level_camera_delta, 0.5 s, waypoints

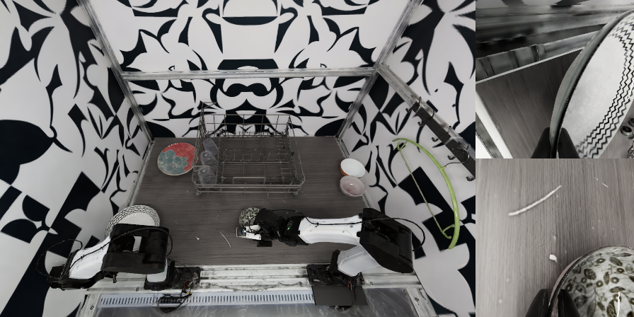R 56 845 281, -53 82 22, -1 -27 96, 8. L -440 818 204, -4 82 56, 16 -55 82, 4. Camera 888, 0 78 63, 100 0 0

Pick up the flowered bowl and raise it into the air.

R502460499499500500492 L526525508508505488496
